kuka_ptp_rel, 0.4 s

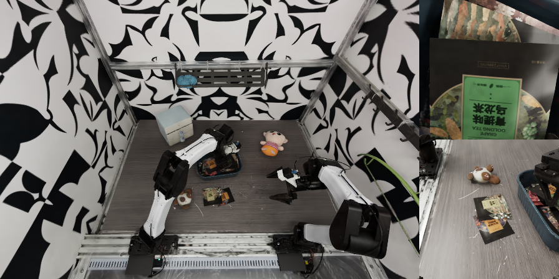R joints -13 75 48 -81 -66 -110, 183 -189 185, 7 91 -40, 100 -8 0, 87. L joints -38 125 108 -60 5 27, 367 4 89, 11 -19 -98, -91 -42 -2, 78. Camera -124 71 883, 63 -1 -78, -1 -100 0

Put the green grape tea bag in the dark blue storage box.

R: GRIP(87.8)
L: PTP_REL {A1 0.33, A2 -0.09, A3 -0.37, A4 0.37, A5 0.37, A6 0.17}
L: GRIP(77.1)
